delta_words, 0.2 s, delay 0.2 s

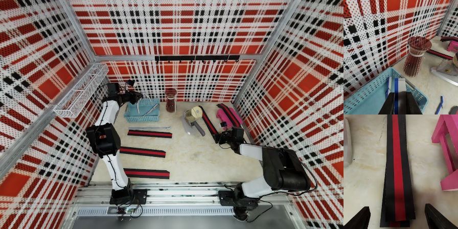R 349 753 425, -20 66 73, 96 0 27, 76. L -226 533 621, 68 35 64, 70 -8 -71, 15. Camera 798, 0 77 64, 100 0 0

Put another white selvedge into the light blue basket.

R right 0 tipaway 0 close 1 L left 1 down 32 away 39 tipaway 3 ccw 3 tipleft 2 close 15
